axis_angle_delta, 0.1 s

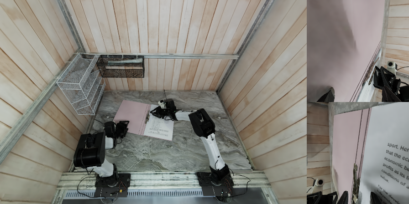R 472 71 27, 27 85 -44, 3 -47 -88, 27. L 348 260 41, 77 -41 -48, 42 -23 88, 63. Camera -126 72 876, 65 -1 -76, -1 -100 1

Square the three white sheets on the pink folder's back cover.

right position: 1.5 -0.5 0.3; rotation: -0.30 -0.37 -0.88 4.1; gripper: 2.8
left position: -0.4 0.1 -0.8; rotation: 0.05 0.98 0.21 2.1; gripper: 6.4
